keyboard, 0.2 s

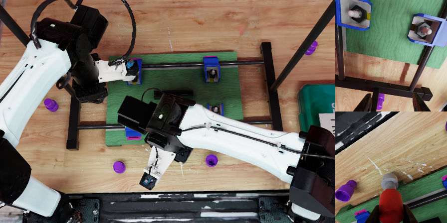R -12 741 156, 1 100 0, -87 1 49, 30. L -201 713 299, 0 100 0, 24 0 -97, 49. Camera 846, -3 95 32, 100 3 0

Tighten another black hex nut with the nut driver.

R> d27 r20 w31 q3 x12
